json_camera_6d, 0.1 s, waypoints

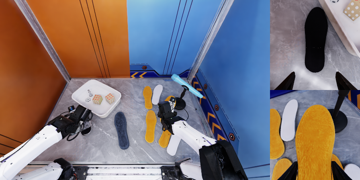R 219 145 786, 28 -10 95, 91 33 -24, 57. L -326 211 703, -26 23 94, 86 -39 33, 76. Camera 788, -1 -65 -76
{"right": {"position": [0.219, 0.145, 0.786], "rotation": [0.292, -0.939, -0.182, 0.914, 0.330, -0.236], "gripper": 0.057}, "left": {"position": [-0.326, 0.211, 0.703], "rotation": [-0.440, -0.893, 0.092, 0.859, -0.389, 0.332], "gripper": 0.076}}

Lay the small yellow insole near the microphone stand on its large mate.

{"right": {"position": [0.215, 0.209, 0.753], "rotation": [0.295, -0.946, -0.134, 0.898, 0.322, -0.301], "gripper": 0.016}, "left": {"position": [-0.327, 0.212, 0.704], "rotation": [-0.445, -0.891, 0.091, 0.856, -0.393, 0.336], "gripper": 0.077}}
